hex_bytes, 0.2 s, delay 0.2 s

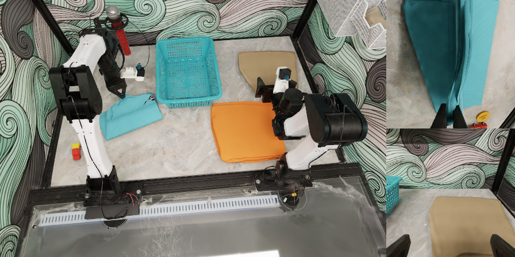R 299 702 579, -6 11 99, 100 -1 7, 90. L -289 735 534, 11 97 -20, 38 -23 -90, 9. Camera 841, -1 89 46, 100 1 0

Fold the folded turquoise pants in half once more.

8008008008008008000008037B78627E07E67F6FE5
